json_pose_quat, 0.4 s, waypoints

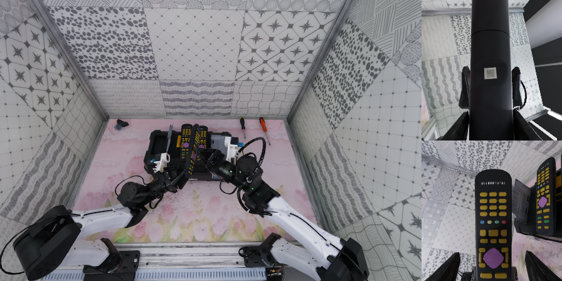R 280 -46 325, 63 77 -6, 21 -25 -95, 73. L 235 6 299, 38 -86 33, -21 27 94, 46. Camera -86 -51 896, 60 -4 -80, -3 -100 2
{"right": {"position": [0.280, -0.046, 0.325], "rotation": [0.600, -0.717, 0.130, -0.331], "gripper": 0.073}, "left": {"position": [0.235, 0.006, 0.299], "rotation": [0.792, 0.570, 0.095, 0.199], "gripper": 0.046}}

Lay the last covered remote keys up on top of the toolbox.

{"right": {"position": [0.303, -0.023, 0.322], "rotation": [0.595, -0.717, 0.135, -0.337], "gripper": 0.074}, "left": {"position": [0.235, 0.005, 0.298], "rotation": [0.790, 0.572, 0.096, 0.199], "gripper": 0.030}}
